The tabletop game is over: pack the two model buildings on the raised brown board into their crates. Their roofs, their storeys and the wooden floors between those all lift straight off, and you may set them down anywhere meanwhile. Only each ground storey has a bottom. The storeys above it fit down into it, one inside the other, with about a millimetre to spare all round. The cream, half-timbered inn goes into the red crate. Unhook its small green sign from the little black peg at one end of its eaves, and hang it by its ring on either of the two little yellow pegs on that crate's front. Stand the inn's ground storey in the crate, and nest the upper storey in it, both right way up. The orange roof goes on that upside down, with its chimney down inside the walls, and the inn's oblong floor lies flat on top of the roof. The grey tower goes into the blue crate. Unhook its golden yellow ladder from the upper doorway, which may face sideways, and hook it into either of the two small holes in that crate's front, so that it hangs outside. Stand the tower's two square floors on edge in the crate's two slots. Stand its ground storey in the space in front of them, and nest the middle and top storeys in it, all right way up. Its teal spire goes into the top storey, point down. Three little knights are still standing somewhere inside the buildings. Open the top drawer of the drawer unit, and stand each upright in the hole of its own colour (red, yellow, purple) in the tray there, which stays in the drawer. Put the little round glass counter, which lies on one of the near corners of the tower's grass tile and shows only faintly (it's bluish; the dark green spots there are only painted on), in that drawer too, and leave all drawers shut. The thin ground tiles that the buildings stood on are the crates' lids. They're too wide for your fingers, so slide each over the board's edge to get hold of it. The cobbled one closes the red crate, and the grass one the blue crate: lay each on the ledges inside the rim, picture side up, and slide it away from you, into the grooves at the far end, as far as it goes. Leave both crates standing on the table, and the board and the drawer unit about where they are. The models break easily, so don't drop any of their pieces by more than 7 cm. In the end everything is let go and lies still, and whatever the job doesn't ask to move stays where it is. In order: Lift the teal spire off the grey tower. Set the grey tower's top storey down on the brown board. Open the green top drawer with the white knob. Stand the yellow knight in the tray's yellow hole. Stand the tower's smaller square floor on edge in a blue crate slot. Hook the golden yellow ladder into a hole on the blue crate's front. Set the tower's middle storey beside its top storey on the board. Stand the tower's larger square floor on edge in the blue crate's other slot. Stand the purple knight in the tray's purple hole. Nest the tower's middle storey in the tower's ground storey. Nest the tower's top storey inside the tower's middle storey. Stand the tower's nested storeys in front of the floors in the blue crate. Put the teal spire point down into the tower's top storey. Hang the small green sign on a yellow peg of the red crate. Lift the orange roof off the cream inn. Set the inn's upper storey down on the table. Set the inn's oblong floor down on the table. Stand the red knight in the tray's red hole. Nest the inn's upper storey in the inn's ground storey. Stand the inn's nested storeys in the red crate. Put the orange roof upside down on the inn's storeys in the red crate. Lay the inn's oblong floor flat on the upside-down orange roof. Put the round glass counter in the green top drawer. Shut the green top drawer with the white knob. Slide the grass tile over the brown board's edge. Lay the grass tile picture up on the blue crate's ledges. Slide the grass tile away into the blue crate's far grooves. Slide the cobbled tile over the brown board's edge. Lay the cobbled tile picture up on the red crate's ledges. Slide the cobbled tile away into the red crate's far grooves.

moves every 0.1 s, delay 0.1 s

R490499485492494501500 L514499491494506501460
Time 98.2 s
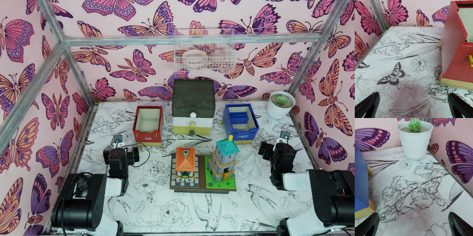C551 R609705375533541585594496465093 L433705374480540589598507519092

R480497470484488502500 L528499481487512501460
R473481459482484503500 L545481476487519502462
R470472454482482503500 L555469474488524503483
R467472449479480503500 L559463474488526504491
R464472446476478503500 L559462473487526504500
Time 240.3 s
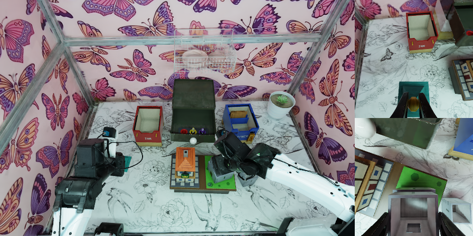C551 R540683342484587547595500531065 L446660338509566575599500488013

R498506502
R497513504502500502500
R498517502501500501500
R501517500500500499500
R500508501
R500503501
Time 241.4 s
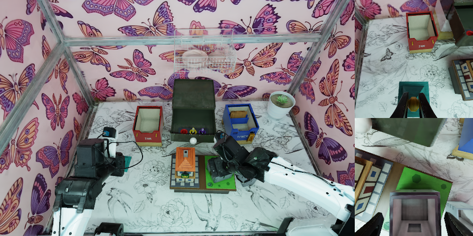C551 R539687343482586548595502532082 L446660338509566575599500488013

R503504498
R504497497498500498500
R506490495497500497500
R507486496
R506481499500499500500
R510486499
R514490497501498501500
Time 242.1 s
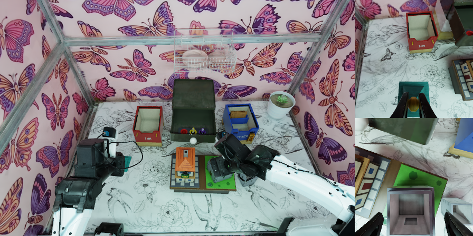C551 R541685342485587546595500532082 L446660338509566575599500488013

R524493494500497500500
R535499490499496499500
R547502488498496498492
R553502487498495498492
R548501489499496499495
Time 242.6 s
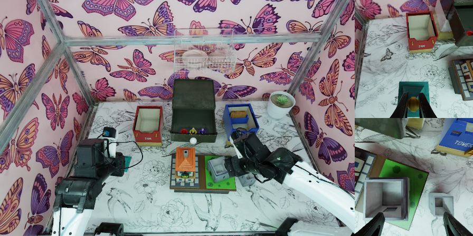C551 R555683341484586548595500531077 L446660338509566575599500488013

R540502490499496499500
R528508493500495500500
R522512496500496500500
R514518500501497500500
R508518506503498501500
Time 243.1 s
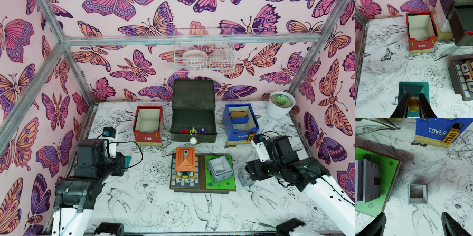C551 R573685338486586549596499528075 L446660338509566575599500488013

R501522511503498502500
R498524514503499502500
R495522511502498502500
R495521508500499501500
R495512506
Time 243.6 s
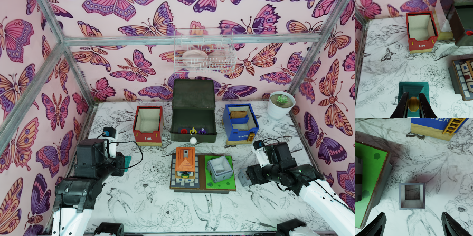C551 R575696339487587548596499529075 L446660338509566575599500488013

R496505506
R496500506
R496500504
R497501503
R497501503
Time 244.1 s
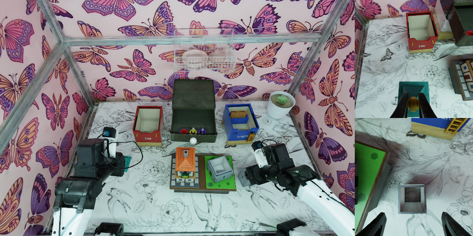C551 R575698340486587548596499529075 L446660338509566575599500488013

R498501502
R498500501
hold
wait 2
R496509507502500501500
R493517515504499502500
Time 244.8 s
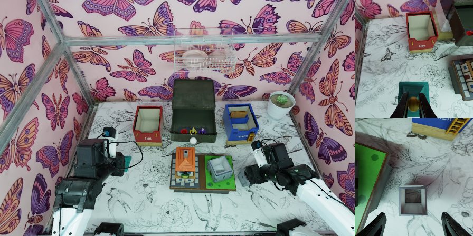C551 R574698341486586548596499529075 L446660338509566575599500488013

R493525514502500502500
R495525512
R497518508501500501500
R498515504501500500500
R498508503
